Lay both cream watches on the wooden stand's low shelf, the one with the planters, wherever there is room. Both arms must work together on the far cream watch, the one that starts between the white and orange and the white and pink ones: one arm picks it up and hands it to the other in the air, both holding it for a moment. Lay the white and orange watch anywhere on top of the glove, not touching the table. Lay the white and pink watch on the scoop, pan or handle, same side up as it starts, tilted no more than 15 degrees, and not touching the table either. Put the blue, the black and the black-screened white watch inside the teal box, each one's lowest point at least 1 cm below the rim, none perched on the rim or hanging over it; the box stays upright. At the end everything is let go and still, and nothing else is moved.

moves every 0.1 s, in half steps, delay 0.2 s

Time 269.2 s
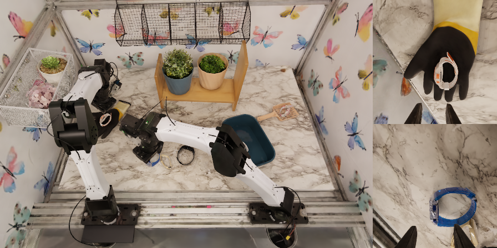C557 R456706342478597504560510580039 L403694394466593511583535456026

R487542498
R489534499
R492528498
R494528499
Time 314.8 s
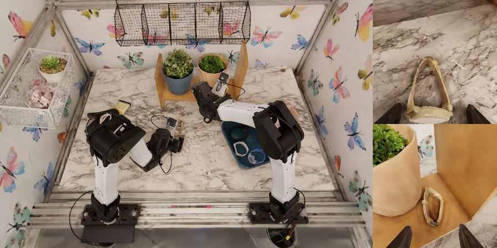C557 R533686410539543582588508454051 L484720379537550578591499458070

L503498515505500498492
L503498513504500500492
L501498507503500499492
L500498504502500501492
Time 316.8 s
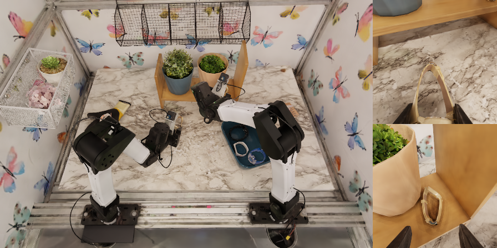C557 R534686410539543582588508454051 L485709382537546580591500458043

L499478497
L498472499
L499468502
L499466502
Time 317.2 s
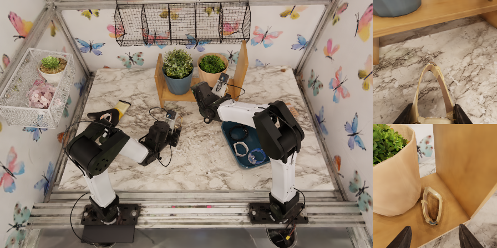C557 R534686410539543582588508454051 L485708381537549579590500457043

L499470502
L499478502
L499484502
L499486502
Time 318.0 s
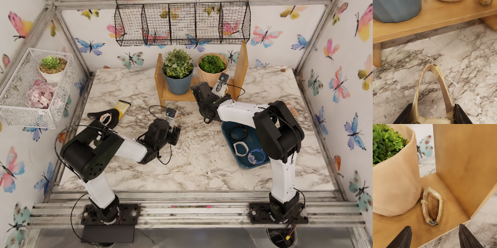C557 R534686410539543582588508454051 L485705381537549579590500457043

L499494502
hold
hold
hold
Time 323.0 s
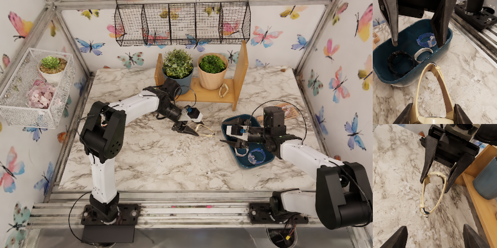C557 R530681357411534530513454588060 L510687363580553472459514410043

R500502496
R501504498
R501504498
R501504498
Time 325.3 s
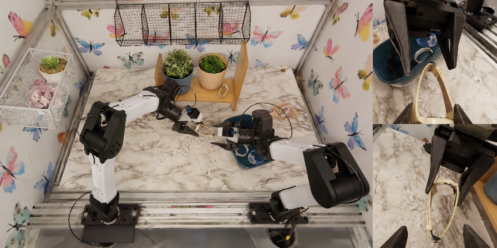C557 R521687358408530526512458590060 L510687363580553472459514410043

R478492520504504502500
R477490522504504502500
R476492521
R477490522504504502500
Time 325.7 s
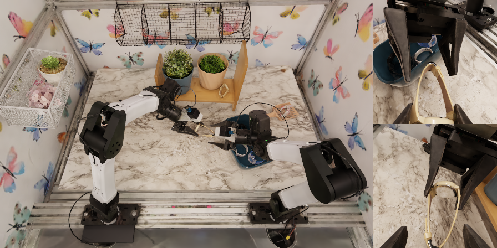C557 R519688359408530526512459590060 L510687363580553472459514410043

R483488520505504503500
R485488520505504503500
R489488517505502503495
R490488515504502502495
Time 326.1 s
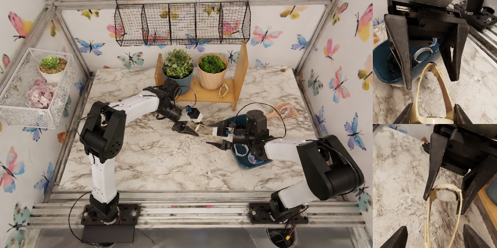C557 R518688359408530527513458590060 L510687363580553472459514410043

R490490515504502502492
R490490515504502502492
R491490513504502502492
R494494508502502501492
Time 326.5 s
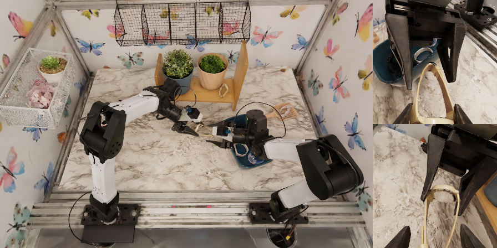C557 R517688360408529527513457590049 L510688363580553472459514410043

R497496505500500500492
R499500502500500500492
R500500500500500500492
R500498500500500500492
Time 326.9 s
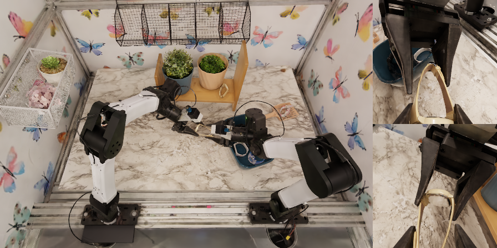C557 R516687361408528528514457589038 L510688363580553472459514410043

R500498500500500500492
R500498500500500500495
R500498500500500500495
R500498500500500500506
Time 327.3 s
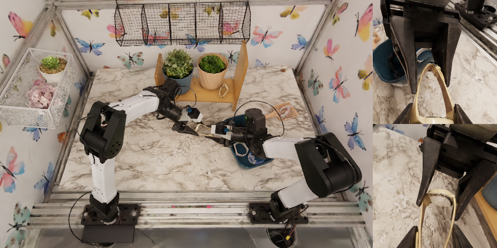C557 R516687361408529528514457589036 L510688363580553472459515410043

hold
hold
hold
L500500500498500499514
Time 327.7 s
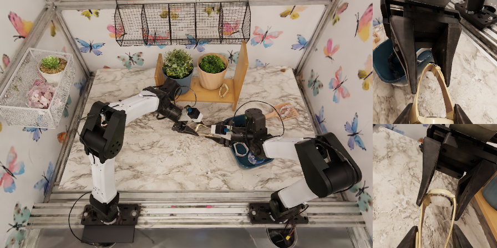C557 R516687361408529528514457589036 L510688363580553472459515410043

L500500500500500500514
L500498500501502498509
hold
R502502496
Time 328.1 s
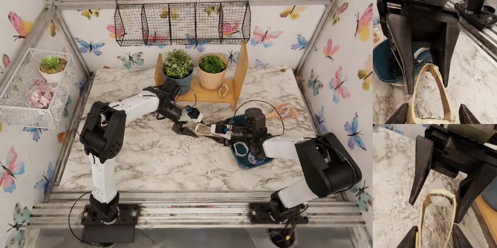C557 R516687362408528528514457589036 L510688363580553472459514410055

R502502496
L484486510
L465474516
L444458521
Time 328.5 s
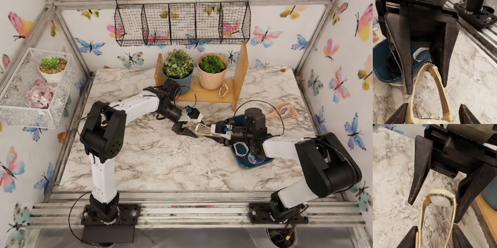C557 R516687362408529528514457589036 L509688362580553471459513410055

L427448528501498498500
L443460520
R502502521497510501500 L450464510
R504502545493520501500 L453468505
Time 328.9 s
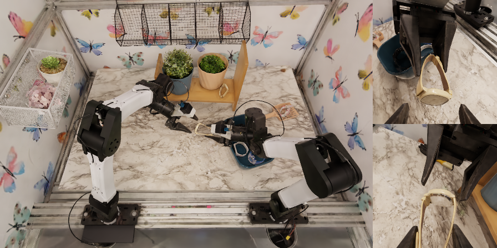C557 R516687362408528528514457589036 L501682367581553473460515409055

R507498573491530500500 L464472504
R506496598489538499500 L473480504
R507494587491534500500 L486490497
R509498588489538499500 L495492497
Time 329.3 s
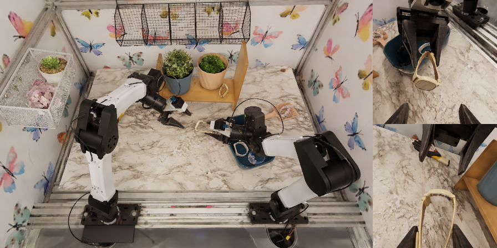C557 R516686368412530536523460589036 L496679368580553472459515410055

R512504591487540498500 L495492502
R511506580487536498500 L495492504
R513506585487538498500 L497496505
R513508588485540499500 L498498504
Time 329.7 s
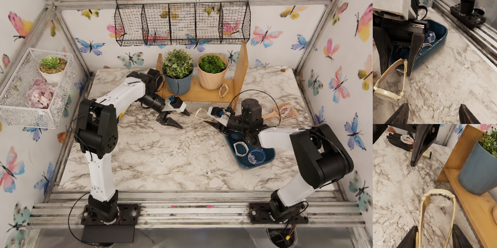C557 R517685379418532548536463586036 L495678367580552471458514410055

R510510577487534500500
R510510581485536499500
R511512584483540498500
R506510575486534497500
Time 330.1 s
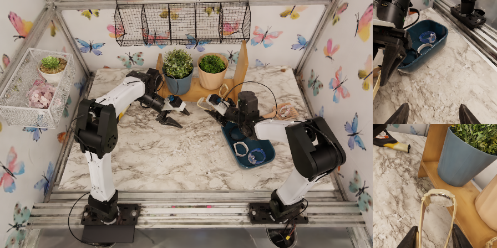C557 R519684391427535559550467580036 L495678367580552471459514410055

R503518578487534498500
R499528580487532498500
R496532583487532498500
R489538578489526499500
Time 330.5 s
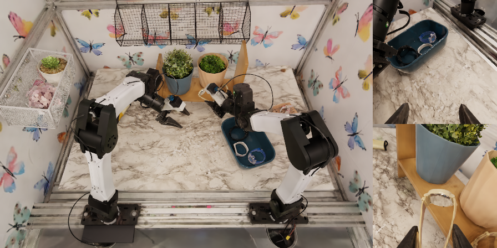C557 R519684402438539568562471573036 L495678367580552471459514410055

R486538567492520498500
R483538554496514500500
R483538543496508498500
R482534536
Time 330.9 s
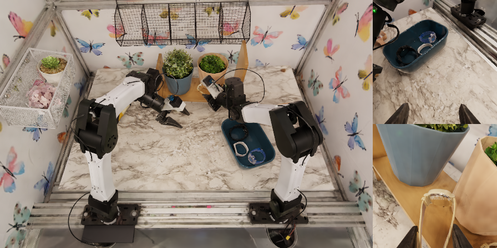C557 R517689414447543573570474567036 L495678367580552471459514410055

R481526533
R481522528
R484520523
R485518521
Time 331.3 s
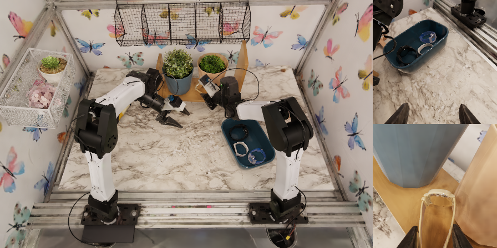C557 R515693418447544573570475566036 L495678368580552471459515410055

R485518521
R486518522
R486516522
R487514520
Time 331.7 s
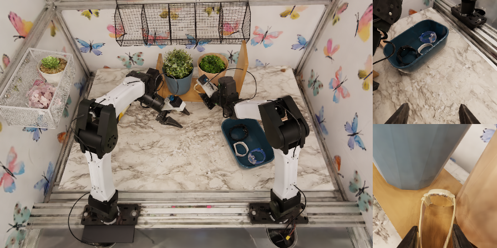C557 R514695419447545572570475567036 L495678368580552471459514410055

R489510517
R491508513
R492508512
R492508512
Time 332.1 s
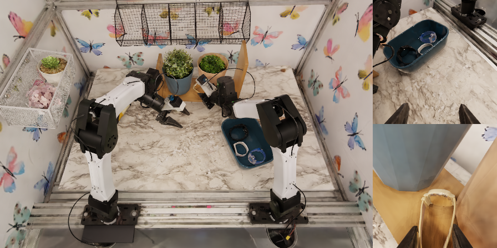C557 R513696420448545572570475567036 L495678368580552471459514410055

R492508512
R493506510
R496500507
R497494505
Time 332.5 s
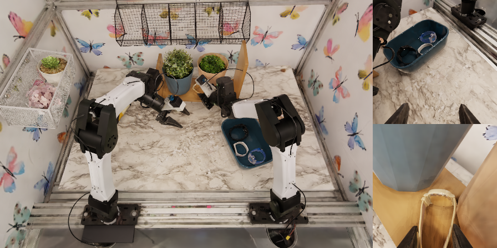C557 R512697421448545572571475566036 L495678368580552471459514410055

R498494504
hold
hold
hold
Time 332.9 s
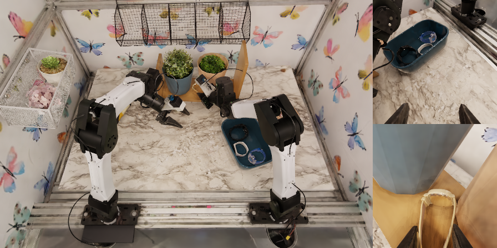C557 R512696422448543573571474566036 L495678368580552471459514410055

hold
R501502498500500500514 L498500499499500502533
R501502498500500500514 L498500499499500502533
R501502498500500500509 L500500500499500502518
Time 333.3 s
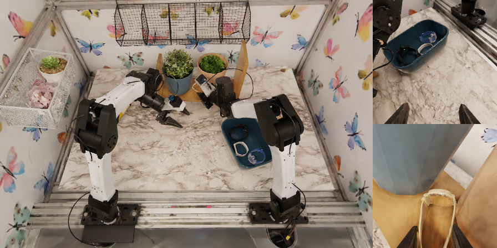C557 R512696422448543573571474566040 L495678368580552471459514410071

R501504498
R501504498
R501506498
R515494479
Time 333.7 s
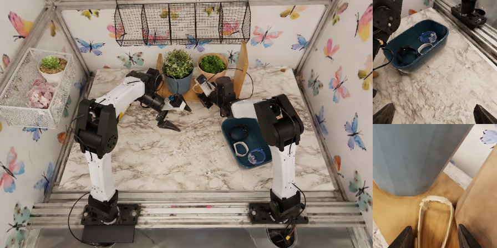C557 R512696422448543574571474565049 L495678368580552471459514410088

R528482458
R541462442
R550432438
R549422444
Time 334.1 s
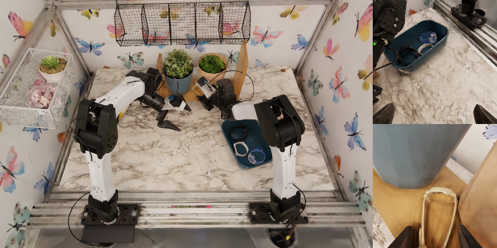C557 R514697417448545573571475566049 L495677368580552471459514410088

R545420447
R545434451
R542450454
R535462457495498497500
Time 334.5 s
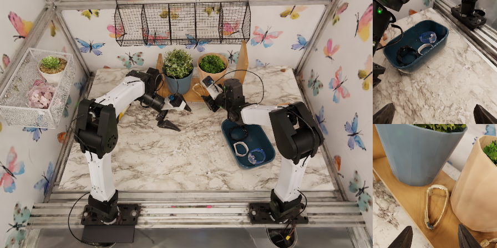C557 R519684410448541575572474565049 L495677368580552471459514410088

R529476465493498496500
R527482469495498497500
R526486471496498495500
R524486472
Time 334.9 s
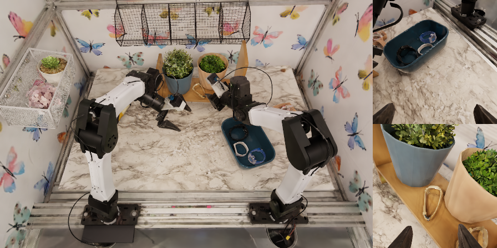C557 R522678406448541575572475565049 L495678368580552471459514410088

R523482473
R522482475
R522482475
R521484477
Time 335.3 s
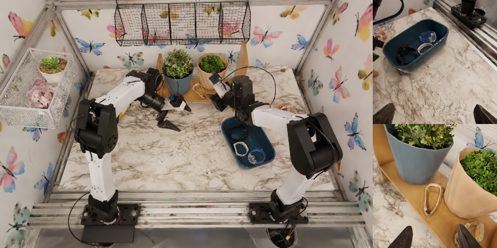C557 R523676404448542574572475565049 L495678368580553471459514410088

R520486479
R518492482499498497540
R517496484497498496540
R516498486497498496521
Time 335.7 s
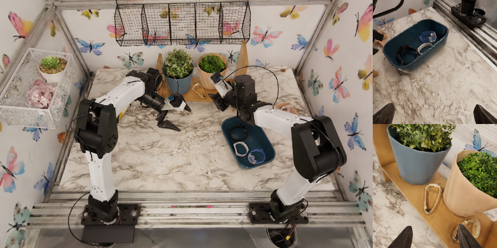C557 R524674403448542574572475565067 L495678368580553471459514410088

R514496485
R514492487
R512492490
R505496494
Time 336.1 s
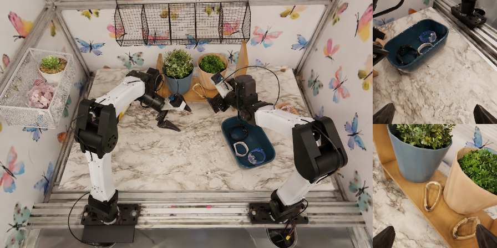C557 R525674402448544574572475565088 L495678368580553471459514410088

R502504496
R500506496
R501504498
hold
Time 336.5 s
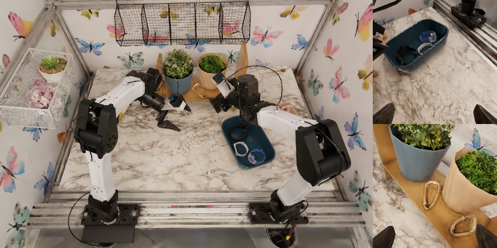C557 R526674401448544573571475566088 L495678368580553471459514410088

hold
hold
hold
hold
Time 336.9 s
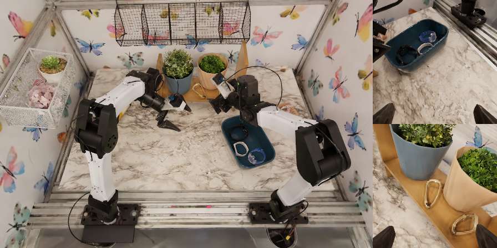C557 R526674401448544573571475566088 L495678368580553471459514410088

hold
hold
hold
hold
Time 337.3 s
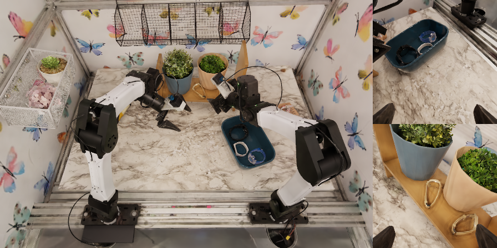C557 R526674401448544573571475566088 L495678368580553471459514410088

hold
hold
hold
hold
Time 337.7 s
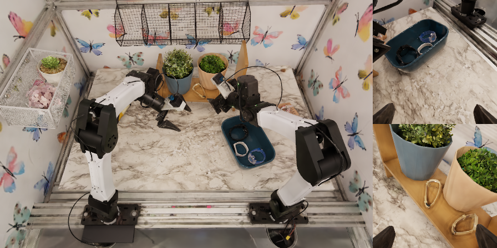C557 R526674401448544573571475566088 L495678368580553471459514410088

hold
hold
hold
hold
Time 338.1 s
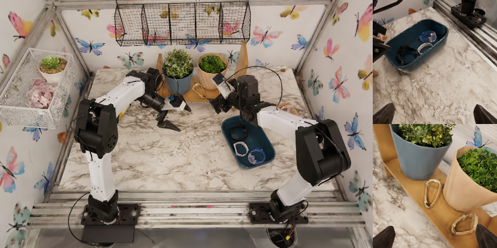C557 R526674401448544573571475566088 L495678368580553471459514410088

done
